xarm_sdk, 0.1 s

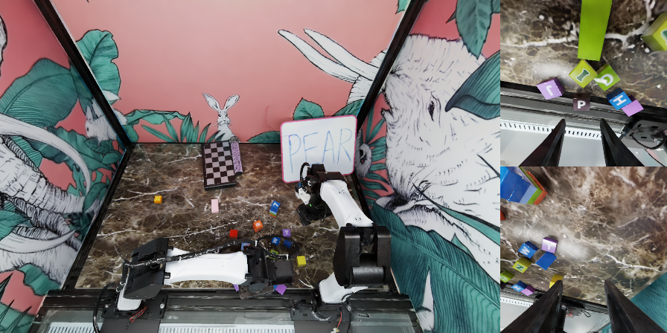R 269 -294 105, -1 0 -100, 40 -92 -1, 59. L 46 -88 60, -1 -1 -100, 21 -98 1, 48. Camera -111 -73 895, 62 1 -78, 1 -100 0
right.set_servo_cartesian([269.1, -293.5, 105.0, -179.7, 0.7, 23.4])
right.set_gripper_position(539)
left.set_servo_cartesian([45.6, -88.0, 60.2, 179.7, 0.4, 12.1])
left.set_gripper_position(441)

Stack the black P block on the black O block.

right.set_servo_cartesian([269.1, -293.5, 105.0, -179.7, 0.6, 23.4])
right.set_gripper_position(548)
left.set_servo_cartesian([47.5, -84.9, 54.6, 180.7, -0.1, 12.9])
left.set_gripper_position(443)
